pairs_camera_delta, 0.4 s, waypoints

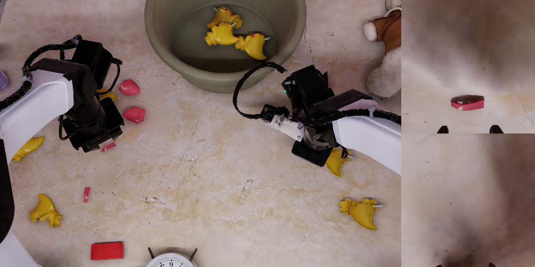R 234 18 878, 18 17 97, 46 -88 7, 36. L -197 13 877, 5 40 91, 86 -48 16, 34. Camera 850, -4 -39 -92

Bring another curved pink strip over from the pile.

R: position x=-1 y=-1 z=+0 rotation rx=+0.0 ry=-0.2 rz=+0.1 grip=+1 | L: position x=-1 y=+1 z=-2 rotation rx=-0.4 ry=-0.1 rz=+0.0 grip=+1
